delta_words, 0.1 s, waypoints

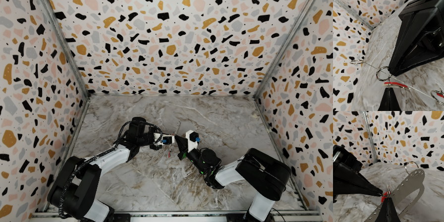R 68 717 435, -64 -4 77, 76 17 63, 2. L 28 718 447, 84 38 39, 7 64 -77, 2. Camera 875, 2 77 64, 100 -2 0

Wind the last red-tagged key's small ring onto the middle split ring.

R right 2 up 2 away 1 cw 1 close 2 L left 1 down 4 near 1 tipaway 0 close 2
